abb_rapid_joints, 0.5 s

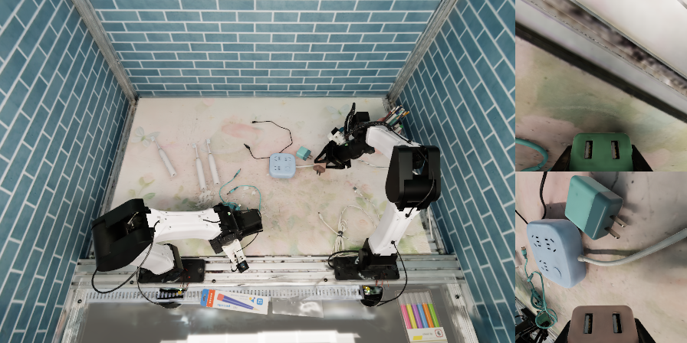R joints 1 110 73 -49 -38 10, 357 -197 73, 5 62 -78, -11 -78 -62, 41. L joints -68 81 37 -47 -10 80, 97 141 21, 16 9 -98, -52 86 0, 41. Camera -157 50 930, 49 -2 -87, -2 -100 1
T_ROB_R: MoveAbsJ [0.5,109.7,73.5,-49.1,-38.0,9.7], vmax, fine, tool0;
T_ROB_R: g_MoveTo 40.8;
T_ROB_L: MoveAbsJ [-67.9,80.9,36.8,-47.5,-10.3,80.2], vmax, fine, tool0;
T_ROB_L: g_MoveTo 40.7;

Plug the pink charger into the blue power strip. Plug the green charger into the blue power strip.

T_ROB_R: MoveAbsJ [-0.3,111.9,75.0,-46.4,-51.6,-14.9], vmax, fine, tool0;
T_ROB_R: g_MoveTo 0.0;
T_ROB_L: g_MoveTo 0.0;
